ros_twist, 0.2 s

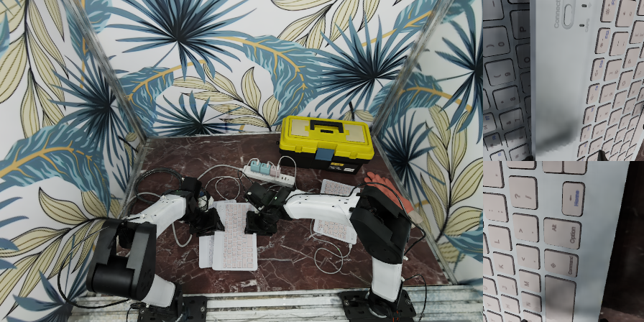R 227 55 35, -1 38 -92, 1 -92 -38, 41. L 233 179 47, -1 -48 -88, 6 -87 48, 41. Camera -91 76 832, 63 1 -78, -2 -100 -3

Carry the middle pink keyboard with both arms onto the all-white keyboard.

right_twist: {linear: {x: 0.015, y: 0.082, z: -0.007}, angular: {x: 0.01, y: -0.01, z: 0.08}}
right_gripper: {position: 0.040}
left_twist: {linear: {x: 0.002, y: 0.082, z: -0.015}, angular: {x: -0.01, y: 0.01, z: 0.10}}
left_gripper: {position: 0.040}
